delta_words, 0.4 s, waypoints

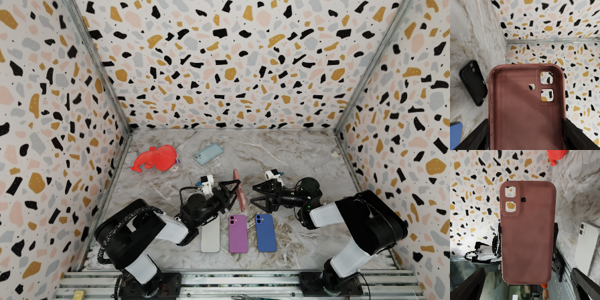R 112 722 392, -99 1 10, 1 100 -3, 94. L 46 723 419, 77 3 64, 2 -100 2, 74. Camera 893, 1 77 64, 100 -1 0

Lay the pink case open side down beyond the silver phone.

R up 4 away 2 tipaway 1 cw 1 open 1 L right 1 up 8 away 1 tipaway 1 tipright 1 close 10
